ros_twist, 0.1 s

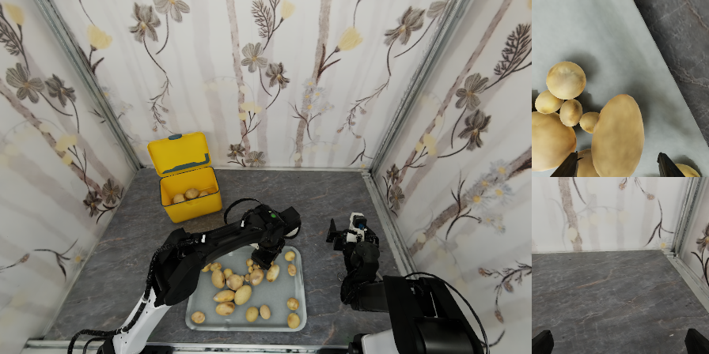R 366 -327 131, 98 -10 -15, -10 -100 1, 95. L 277 -61 45, 0 -1 -100, 84 -54 0, 58. Camera -44 -50 803, 68 0 -73, 1 -100 1

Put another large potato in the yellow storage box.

right_twist: {linear: {x: 0.000, y: 0.000, z: 0.000}, angular: {x: 0.00, y: 0.00, z: 0.00}}
right_gripper: {position: 0.095}
left_twist: {linear: {x: 0.002, y: -0.003, z: -0.019}, angular: {x: 0.00, y: 0.00, z: 0.00}}
left_gripper: {position: 0.059}
